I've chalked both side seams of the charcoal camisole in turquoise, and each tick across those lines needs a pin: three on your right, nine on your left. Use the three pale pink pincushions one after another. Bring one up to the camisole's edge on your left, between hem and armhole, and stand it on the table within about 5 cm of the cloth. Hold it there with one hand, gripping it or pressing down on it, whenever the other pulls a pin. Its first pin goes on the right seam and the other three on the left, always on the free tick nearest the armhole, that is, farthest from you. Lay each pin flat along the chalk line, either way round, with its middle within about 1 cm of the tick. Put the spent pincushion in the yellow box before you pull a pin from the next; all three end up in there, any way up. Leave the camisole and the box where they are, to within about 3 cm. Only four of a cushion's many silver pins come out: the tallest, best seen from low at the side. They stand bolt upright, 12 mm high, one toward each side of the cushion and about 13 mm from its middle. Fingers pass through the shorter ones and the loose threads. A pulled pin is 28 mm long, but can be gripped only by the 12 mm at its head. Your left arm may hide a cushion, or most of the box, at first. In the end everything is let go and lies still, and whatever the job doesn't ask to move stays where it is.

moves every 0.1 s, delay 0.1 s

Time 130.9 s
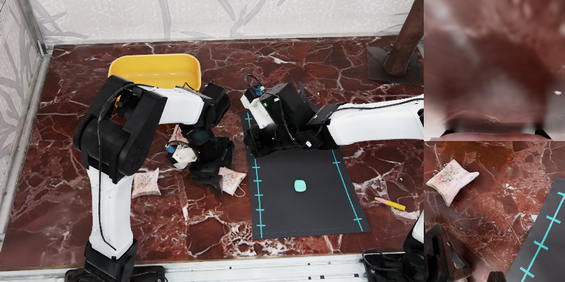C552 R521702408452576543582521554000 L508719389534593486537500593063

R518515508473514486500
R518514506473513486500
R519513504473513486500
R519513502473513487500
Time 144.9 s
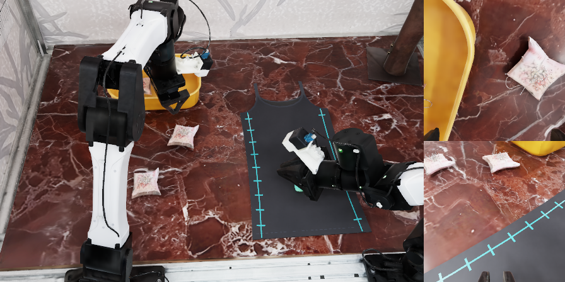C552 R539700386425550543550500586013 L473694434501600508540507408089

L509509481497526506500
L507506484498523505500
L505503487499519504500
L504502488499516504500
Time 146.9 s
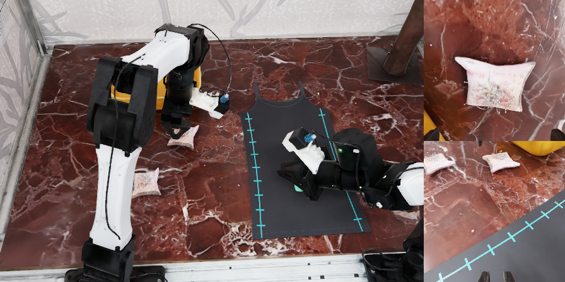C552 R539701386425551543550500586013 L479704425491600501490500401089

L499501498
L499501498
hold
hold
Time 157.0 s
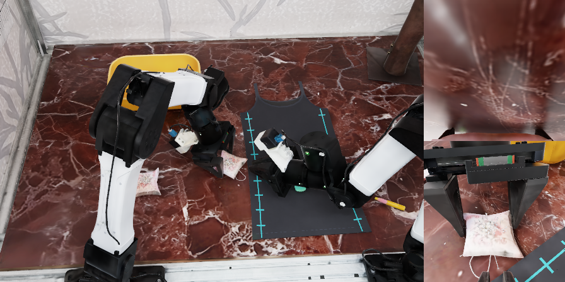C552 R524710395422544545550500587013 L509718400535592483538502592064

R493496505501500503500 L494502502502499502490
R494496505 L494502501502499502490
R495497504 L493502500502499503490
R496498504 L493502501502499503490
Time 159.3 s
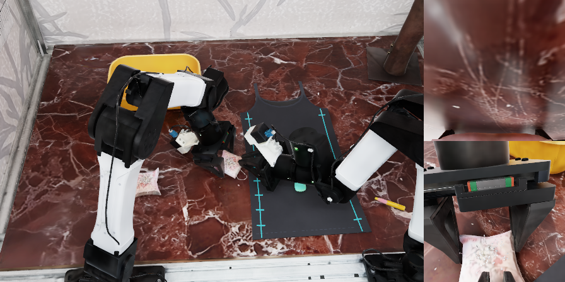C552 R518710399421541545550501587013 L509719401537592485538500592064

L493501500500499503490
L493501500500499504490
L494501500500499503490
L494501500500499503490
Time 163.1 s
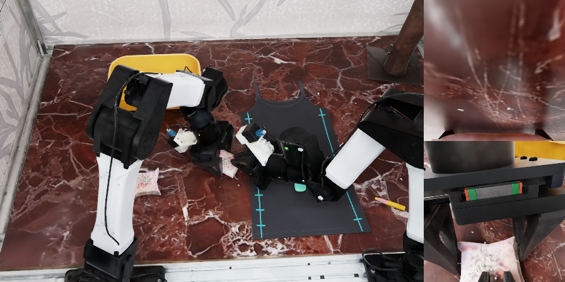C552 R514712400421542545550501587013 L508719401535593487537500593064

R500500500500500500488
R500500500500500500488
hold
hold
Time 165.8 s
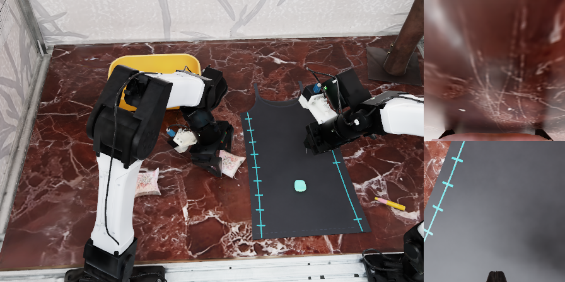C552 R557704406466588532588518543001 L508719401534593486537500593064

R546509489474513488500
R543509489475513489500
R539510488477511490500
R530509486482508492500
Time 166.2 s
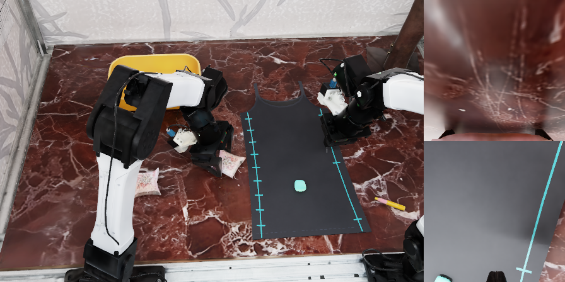C552 R569706408478596516595517526001 L508719401534593486537500593064

R519512487487505494500
R511513489491503496500
R507515493493502497500
R506514495495501498500
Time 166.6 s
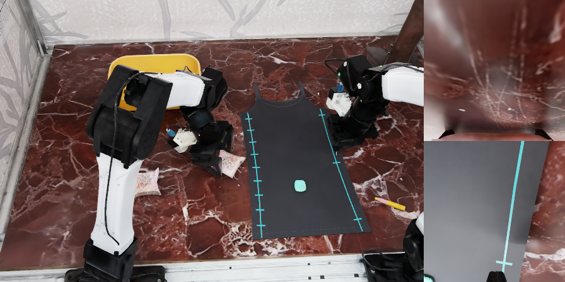C552 R574709407484598507597514519001 L508719401534593486537500593064

R505511496496501499500
R505510497
R505511495
R505512494
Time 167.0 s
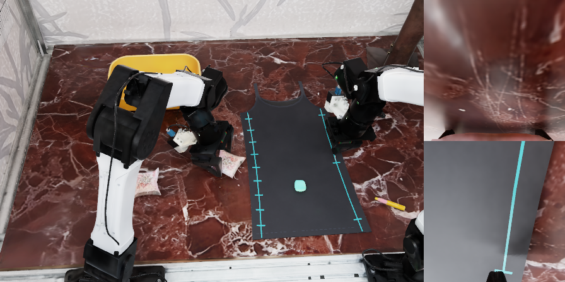C552 R574712408485599505597514518001 L508719401534593486537500593064

R505513492497501499500
R506511491497501499500
R506509491496501499500
R506507491496501499500
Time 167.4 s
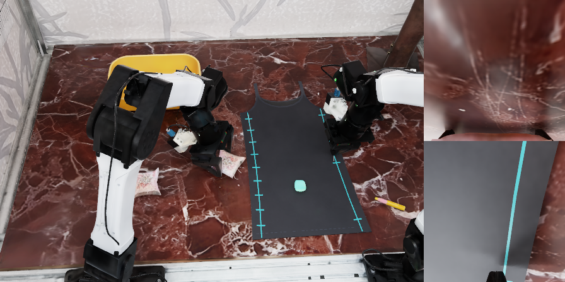C552 R574714408484599506597514518001 L508719401534593486537500593064

R506506491496500499500
R506505491496500499500
R506505491496500499500
R505505491496500499500
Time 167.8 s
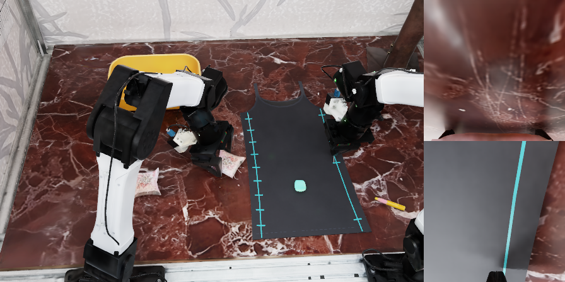C552 R574715408484599506597514518001 L508719401534593486537500593064

R504504492497500499500
R503502494
R502501496
hold
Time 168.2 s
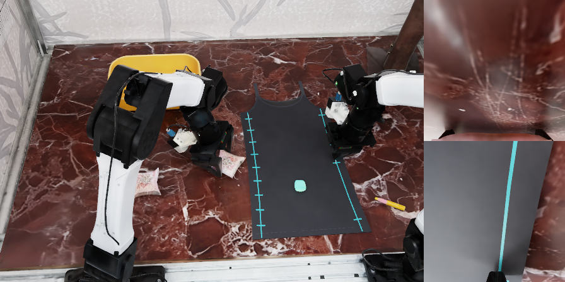C552 R575716406485599503598514517001 L508719401534593486537500593064

hold
hold
hold
hold
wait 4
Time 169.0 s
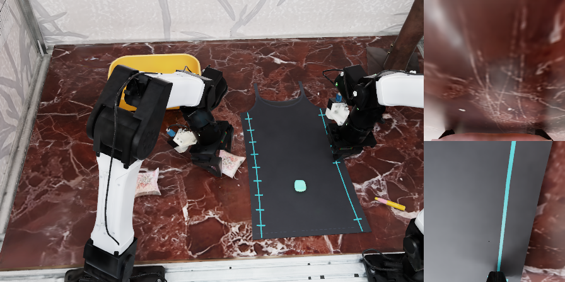C552 R576716406486599502598514517001 L508719401534593486537500593064

hold
R499499501500500500519
R499498501500500500519
R500499501500500500513
hold
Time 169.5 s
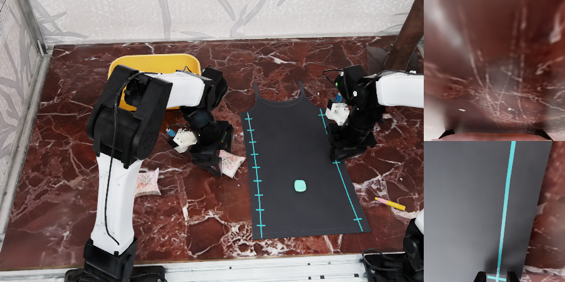C552 R576716405486599502598514517019 L508719401534593486537500593064

R499499502
R499499502
R500493501
R500488501
R501479500
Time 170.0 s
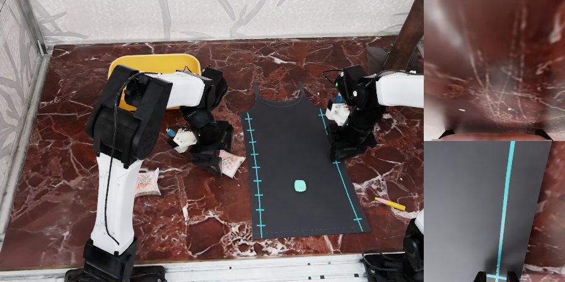C552 R576716405486599501598514517019 L508719401534593486537500593064

R501471501
R502471500
R502475500
R502485498
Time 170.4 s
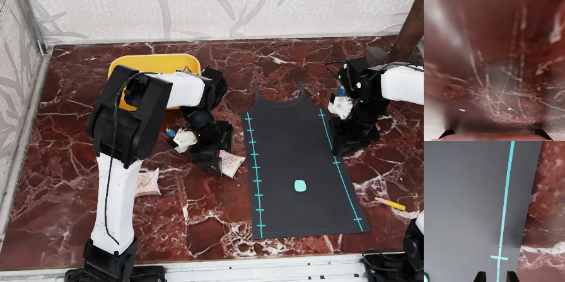C552 R576709405486599502598514517019 L508719401534593486537500593064

R501491499
R500493500
R500493502
R499493504
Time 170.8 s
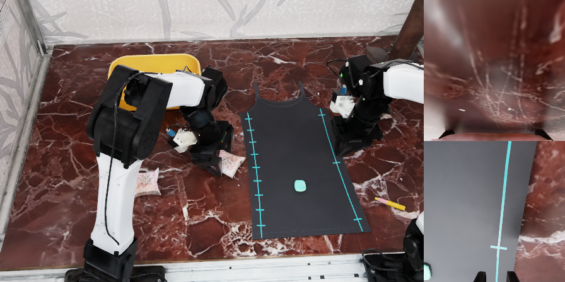C552 R577708404486599500598513517019 L508719401534593486537500593064

R499493504503500501500
R499494504503500501500
R500496503
R500499502
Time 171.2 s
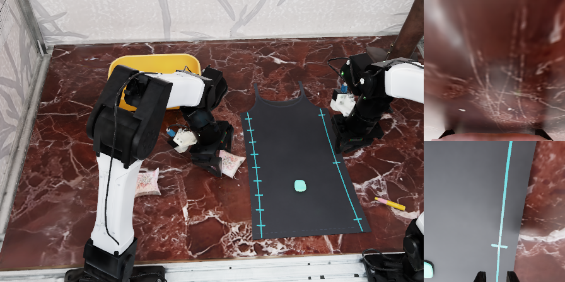C552 R576707404486599502598514517019 L508719401534593486537500593064

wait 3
R495498500502499501500
R491497500505497502500
R483493497509494505500
R475491494512491507500
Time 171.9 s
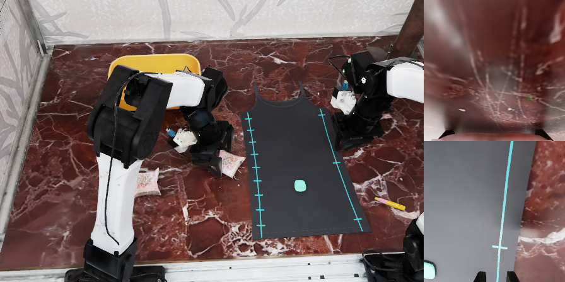C552 R576705405485599506597514518019 L508719401534593486537500593064

R467492489514488509500
R462494490516487510500
R459497491517486512500
R457498493518486513500
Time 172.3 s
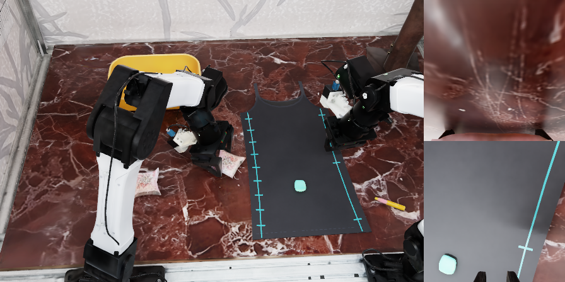C552 R567701402477595518593516532019 L508719401534593486537500593064

R456499494519486513500
R455499496520486513500
R454498497520487514500
R454498498521487514500
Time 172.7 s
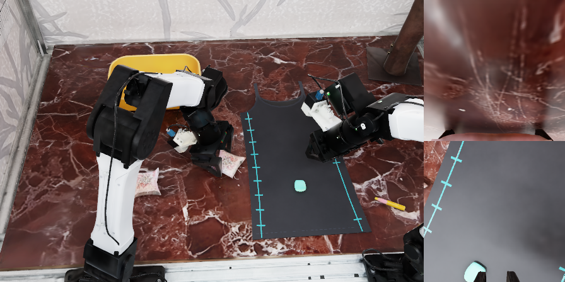C552 R556702398464588530585518549019 L508719401534593486537500593064

R454498499522487515500
R455497500523487515500
R455496501523488515500
R454496501524488515500
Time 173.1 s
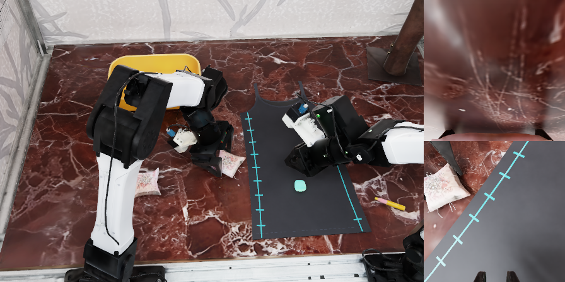C552 R544704394449577538574518565019 L508719401534593486537500593064

R455501500524487515500
R459504500522488514500
R469499502518491512500
R472493503517493513500
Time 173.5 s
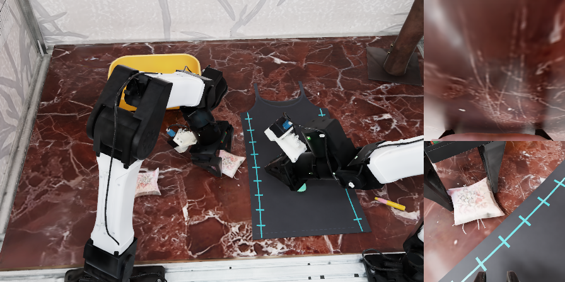C552 R533708392436565542563512577019 L508719401534593486537500593064

R475492502516493512500
R478498498514493510500
R484500497510495508500
R486497497509496507500
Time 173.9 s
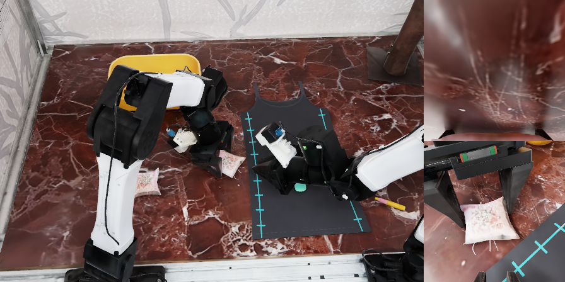C552 R526708393429554545557507582019 L508719401534593486537500593064

R487497497508496507500
R488500496508496506500
R490504494507496505500
R493503494505497504500
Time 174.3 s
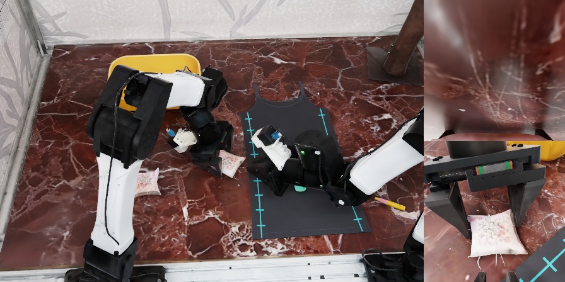C552 R523708393425547546554503584019 L508719401534593486537500593064

R493501494505497504500
R493501495505497504500
R495503495503497503500
R497504494502498502500
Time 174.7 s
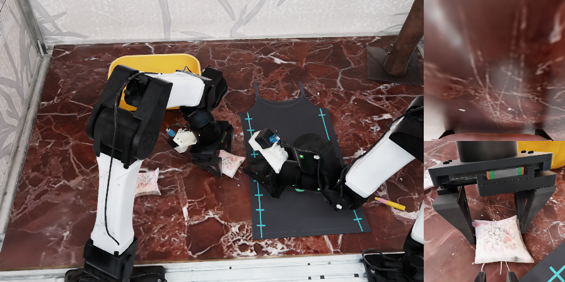C552 R521709393423543546552501586019 L508719401534593486537500593064

R499501494
R499502495
R500504494
R500504494
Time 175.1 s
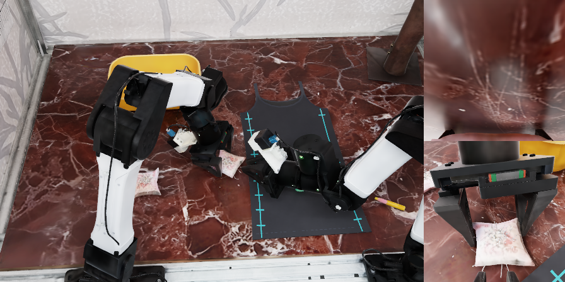C552 R520708393422542546551500586019 L508719401534593486537500593064

R500504494
R500502497
hold
hold
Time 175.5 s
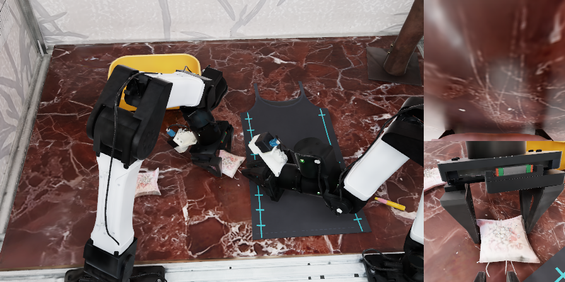C552 R520709392421541546550500586019 L508719401534593486537500593064

hold
hold
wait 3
R497502502
R493502504
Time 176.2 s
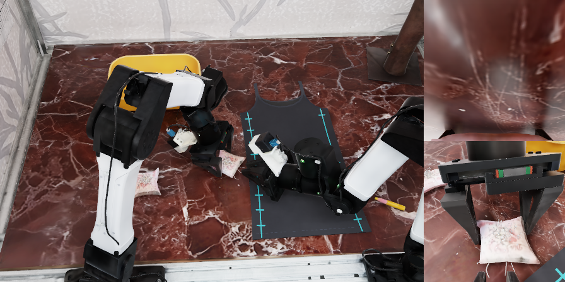C552 R520709392421541546550500586019 L508719401534593486537500593064

R489502506
R485498509
R487495507
R488496506
